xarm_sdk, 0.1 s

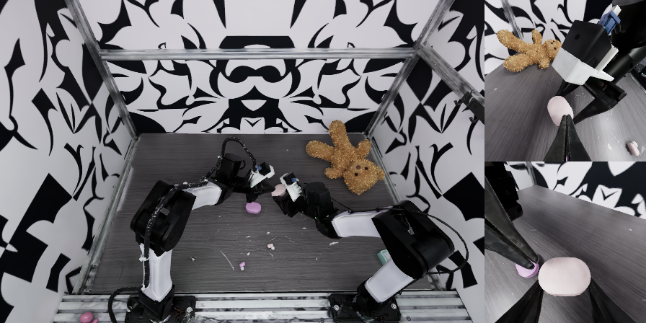R 359 -85 83, 67 56 -49, 64 -77 0, 58. L 355 -43 127, 9 -93 -37, -99 -11 3, 3. Camera -115 73 879, 62 -1 -78, -1 -100 1
right.set_servo_cartesian([358.9, -85.4, 82.5, -179.8, -60.7, 39.4])
right.set_gripper_position(523)
left.set_servo_cartesian([355.5, -43.2, 127.0, 174.7, -68.4, -79.0])
left.set_gripper_position(31)

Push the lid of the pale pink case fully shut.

right.set_servo_cartesian([368.1, -93.9, 82.2, -179.7, -60.7, 37.7])
right.set_gripper_position(464)
left.set_servo_cartesian([338.7, -21.2, 132.6, 161.5, -60.2, -66.1])
left.set_gripper_position(107)
